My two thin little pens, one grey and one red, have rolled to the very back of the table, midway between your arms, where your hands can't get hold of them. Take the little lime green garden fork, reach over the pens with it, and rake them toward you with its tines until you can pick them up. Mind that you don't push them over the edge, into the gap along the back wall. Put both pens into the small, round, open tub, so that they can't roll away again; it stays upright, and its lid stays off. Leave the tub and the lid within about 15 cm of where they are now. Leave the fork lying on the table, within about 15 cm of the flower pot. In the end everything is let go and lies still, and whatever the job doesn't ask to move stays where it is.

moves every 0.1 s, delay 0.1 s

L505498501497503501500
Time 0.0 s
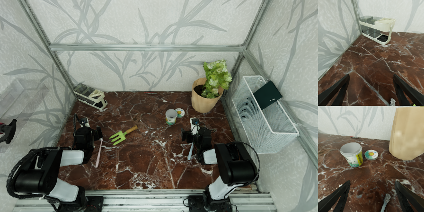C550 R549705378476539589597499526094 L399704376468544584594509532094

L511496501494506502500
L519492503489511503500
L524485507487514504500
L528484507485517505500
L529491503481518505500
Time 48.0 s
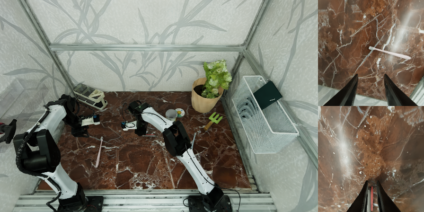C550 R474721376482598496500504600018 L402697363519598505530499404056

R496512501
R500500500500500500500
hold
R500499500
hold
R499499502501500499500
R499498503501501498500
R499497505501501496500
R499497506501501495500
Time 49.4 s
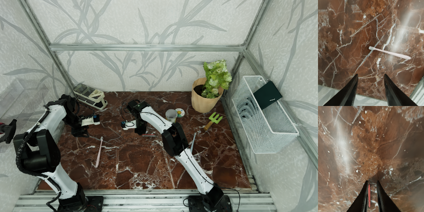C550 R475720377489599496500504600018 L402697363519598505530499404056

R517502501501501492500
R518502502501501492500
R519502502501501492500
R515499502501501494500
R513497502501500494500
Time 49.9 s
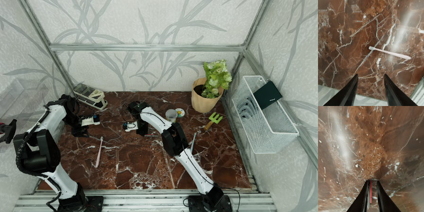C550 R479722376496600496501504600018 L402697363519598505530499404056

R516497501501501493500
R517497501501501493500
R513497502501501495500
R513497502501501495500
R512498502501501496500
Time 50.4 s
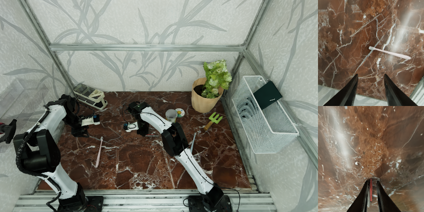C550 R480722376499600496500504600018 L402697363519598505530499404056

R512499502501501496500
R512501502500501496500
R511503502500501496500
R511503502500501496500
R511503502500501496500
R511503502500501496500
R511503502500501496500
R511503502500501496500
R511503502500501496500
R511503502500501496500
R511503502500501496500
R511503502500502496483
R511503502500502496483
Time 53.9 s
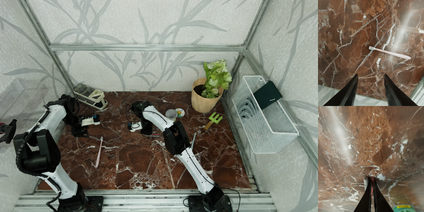C550 R489721376507600493504506600005 L402697363519598505530499404056

R506428517514512527497
R502424524518513531497
R501429524519513532497
R500435525518512532497
R500440526518512532497
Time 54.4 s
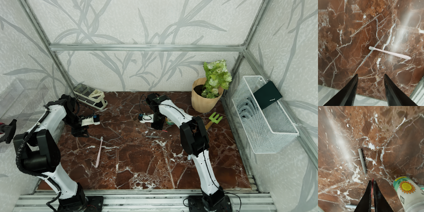C550 R502706378489599501522501598004 L402697363519598505530499404056

R501441527518512532497
R503441528519511532497
R504440529520511532497
R505441530520511532497
R505442531521511531497
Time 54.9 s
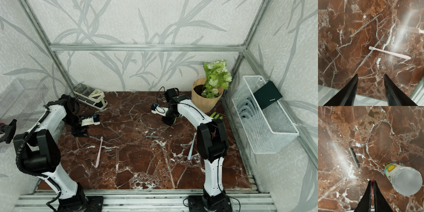C550 R515696384465592517544500590004 L402697363519598505530499404056

R505443533521510531497
R504445532521509529497
R498447527520505525497
R495449524520504522497
R494449522520502520497
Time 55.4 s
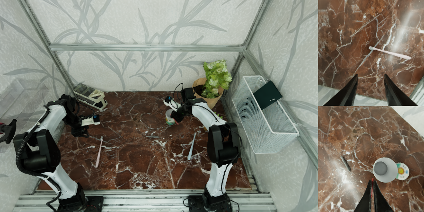C550 R523693391452582532559503581004 L402697363519598505530499404056

R495450520519502519497
R496450520519501517497
R493451516518500514497
R491452514517499512497
R490453513517498512497
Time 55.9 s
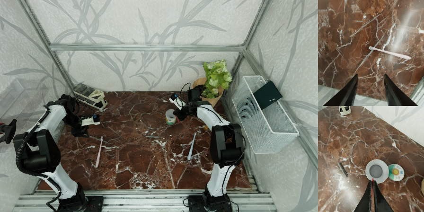C550 R527691395446574540564506576004 L402697363519598505530499404056

R493453513517499512497
R495454513517499512497
R495453512517499512497
R492453511517498510497
R490453509517497509497
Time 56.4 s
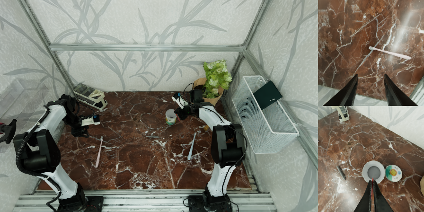C550 R529691397444570544567509573004 L402697363519598505530499404056

R488454508516496508497
R488455507516496507497
R489455506515496507497
R489456506515496506497
R490459506514497505497
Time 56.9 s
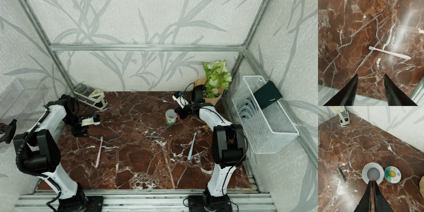C550 R528688398441567546567508574004 L402697363519598505530499404056

R492470506511498504497
R495484505507499502497
R498496504
R499502502
R499503500
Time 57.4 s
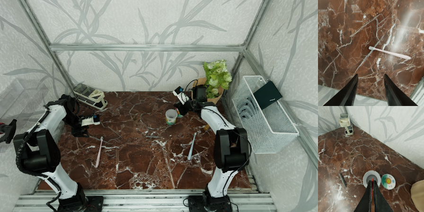C550 R527679400438558552566502575004 L402697363519598505530499404056

R500504500
R500504499
R500504499
R500504499
R500504499
R500504499
R500503500
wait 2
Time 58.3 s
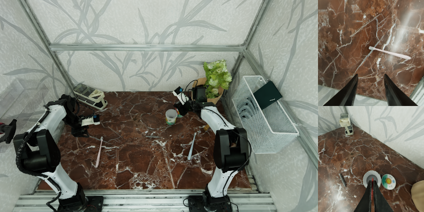C550 R526679400438558552566502575004 L402697363519598505530499404056

hold
R496506505
R492511509
R487519515
R484524521
R487524521500500500497
R490521520
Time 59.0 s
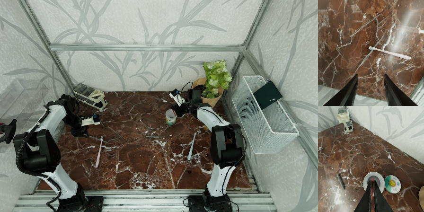C550 R522687402438561549565504576004 L402697363519598505530499404056

R496517516504501501497
R499515512504501501497
R501514508504501501497
R501517505
R501517504
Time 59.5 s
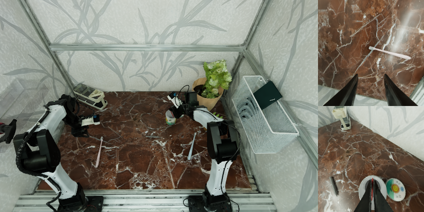C550 R521695405438560550565503576004 L402697363519598505530499404056

R502515504
R502512504
R502511504
R502512504
R502514503
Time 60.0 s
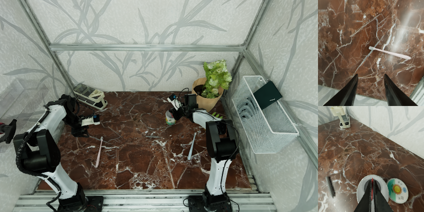C550 R520698405438559551565502576004 L402697363519598505530499404056

R502514503
R502512503
R502508503
R502506503
R502506502499501500514
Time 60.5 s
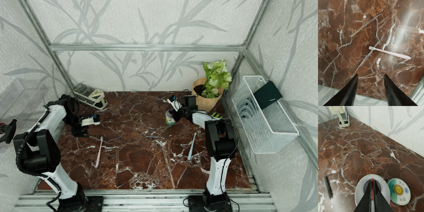C550 R520700405438559551565502576004 L402697363519598505530499404056

R502506502499501500511
R502506502499501500508
R502505502
R502504502
R502501501
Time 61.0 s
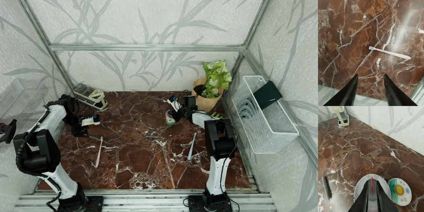C550 R520702405438560551565503576015 L402697363519598505530499404056

R502499501
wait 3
R501493499
R502486498
R503478495
R504468493500499499500
R501460489500497497500
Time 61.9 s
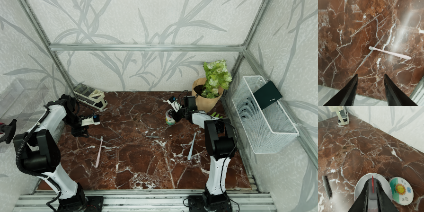C550 R521703404438562549565505576015 L402697363519598505530499404056

R497454487501495494500
R490460480500492489500
R484471472497490485500
R476483464494487482500
R474491460492486479500
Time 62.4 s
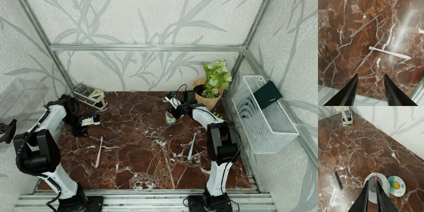C550 R516692399442569543559500580015 L402697363519598505530499404056

R478494461492486478520
R481497463492487477520
R483503465491487477512
R485511466490487476500
R486520467488487475500
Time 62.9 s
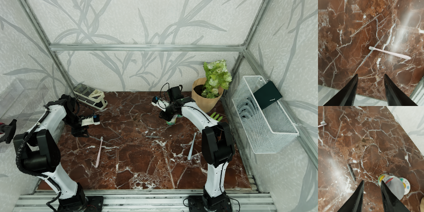C550 R506689389453583530546493589035 L402697363519598505530499404056

R488524467487487474500
R488525469488487474500
R489524470488486475500
R491525472489486475500
R492526473488486475500
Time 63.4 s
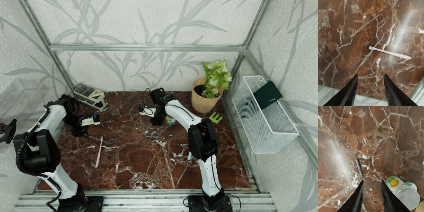C550 R496697382474595514529494596035 L402697363519598505530499404056

R494528475488487475500
R496527476489487477500
R502520478490490480500
R506516480491491483500
R507511484493493486500
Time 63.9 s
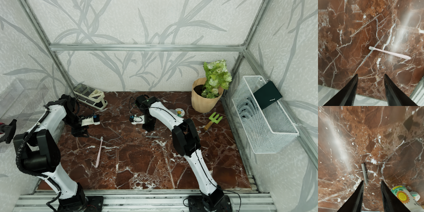C550 R489709377497600503514497599035 L402697363519598505530499404056

R506510485493493488500
R505510485493493489500
R504507485494494491500
R505506485494495492500
R505505486494495492500
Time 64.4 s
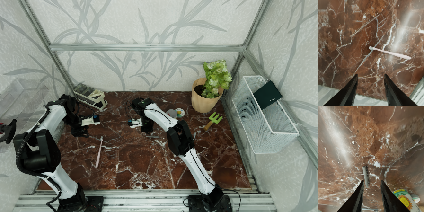C550 R489713376504600501510499600035 L402697363519598505530499404056

R504506488495495493500
R504508488495495493500
R506506487494496493500
R506503487495496494500
R506501488495496495500
